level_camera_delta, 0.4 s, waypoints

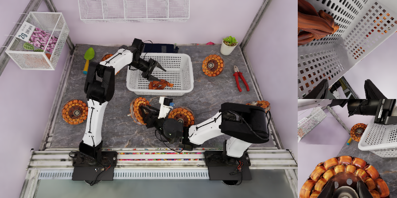R -27 711 378, -63 7 78, 60 67 43, 31. L 52 750 596, 85 50 -16, 49 -64 60, 52. Camera 872, -1 86 51, 100 2 0

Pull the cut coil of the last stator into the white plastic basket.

R465525494487466512469 L499442497504500498499
